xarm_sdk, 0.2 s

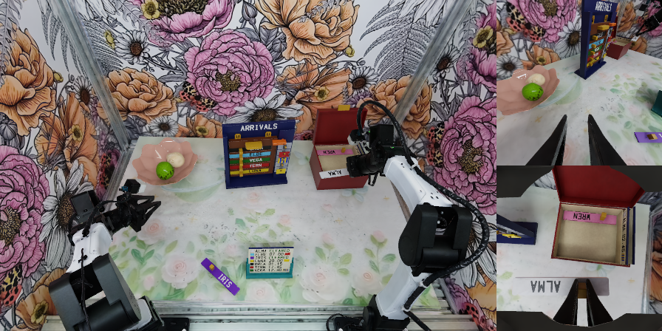R 462 -315 174, 56 9 -83, 18 -98 2, 11. L 316 328 177, 70 -62 -35, -66 -75 0, 26. Camera -140 58 887, 65 -2 -76, -1 -100 2
right.set_servo_cartesian([462.0, -314.7, 173.7, 178.9, -34.2, 11.1])
right.set_gripper_position(105)
left.set_servo_cartesian([316.0, 328.3, 177.1, -179.3, -69.6, -42.2])
left.set_gripper_position(239)

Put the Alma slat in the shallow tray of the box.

right.set_servo_cartesian([510.1, -342.2, 167.3, 179.4, -33.1, 5.2])
right.set_gripper_position(0)
left.set_servo_cartesian([316.2, 328.3, 177.3, -179.0, -69.5, -42.5])
left.set_gripper_position(244)
